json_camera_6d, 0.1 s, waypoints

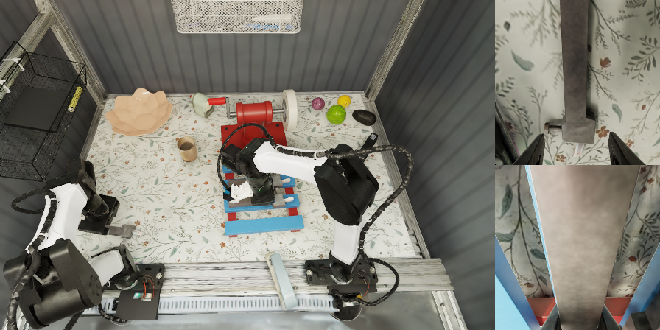R 58 108 879, 21 51 83, -8 -84 54, 24. L -411 173 830, -9 53 84, 14 -83 54, 54. Camera 863, -1 -54 -84
{"right": {"position": [0.058, 0.108, 0.879], "rotation": [-0.974, 0.179, 0.141, -0.076, -0.839, 0.539], "gripper": 0.024}, "left": {"position": [-0.411, 0.173, 0.830], "rotation": [-0.986, -0.165, 0.003, 0.141, -0.832, 0.537], "gripper": 0.054}}

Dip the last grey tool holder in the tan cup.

{"right": {"position": [0.059, 0.111, 0.883], "rotation": [-0.973, 0.185, 0.136, -0.082, -0.834, 0.546], "gripper": 0.000}, "left": {"position": [-0.411, 0.173, 0.830], "rotation": [-0.987, -0.161, 0.016, 0.144, -0.829, 0.541], "gripper": 0.054}}
